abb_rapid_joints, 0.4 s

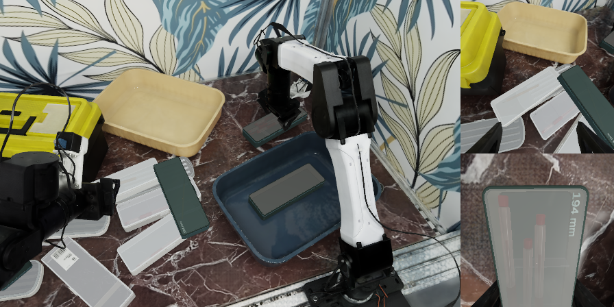R joints 0 133 114 -67 8 72, 466 -327 42, 5 -13 -99, -95 -30 -1, 67. L joints -31 58 39 -17 -4 -8, 287 145 174, 72 -36 -59, -40 -91 7, 79. Camera -134 10 704, 61 -20 -77, -30 -95 1
T_ROB_R: MoveAbsJ [-0.3,133.1,114.4,-67.5,7.9,71.9], vmax, fine, tool0;
T_ROB_R: g_MoveTo 66.7;
T_ROB_L: MoveAbsJ [-30.7,57.6,39.0,-16.6,-4.2,-7.7], vmax, fine, tool0;
T_ROB_L: g_MoveTo 78.8;

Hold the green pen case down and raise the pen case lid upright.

T_ROB_R: MoveAbsJ [-2.5,136.4,116.1,-66.2,7.3,64.1], vmax, fine, tool0;
T_ROB_R: g_MoveTo 61.8;
T_ROB_L: MoveAbsJ [-37.1,70.4,43.1,-5.0,0.2,-3.0], vmax, fine, tool0;
T_ROB_L: g_MoveTo 77.6;
